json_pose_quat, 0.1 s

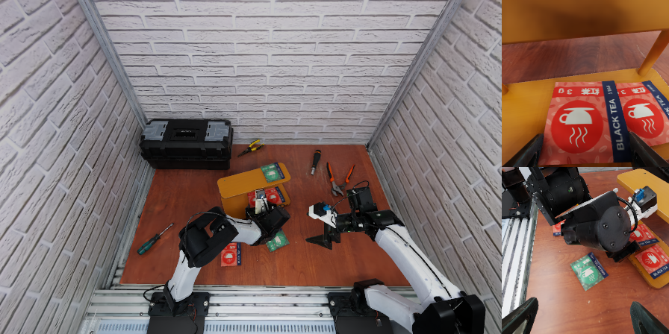R 207 -140 185, 15 80 -58, 98 -19 -1, 89. L 364 29 47, 87 14 -46, 17 -99 1, 77. Camera -115 62 931, 61 0 -79, 0 -100 0
{"right": {"position": [0.207, -0.140, 0.185], "rotation": [0.294, -0.686, -0.565, -0.350], "gripper": 0.089}, "left": {"position": [0.364, 0.029, 0.047], "rotation": [0.041, -0.852, -0.073, -0.517], "gripper": 0.077}}

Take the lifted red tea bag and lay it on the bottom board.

{"left": {"position": [0.363, 0.031, 0.045], "rotation": [0.051, -0.855, -0.068, -0.512], "gripper": 0.072}}
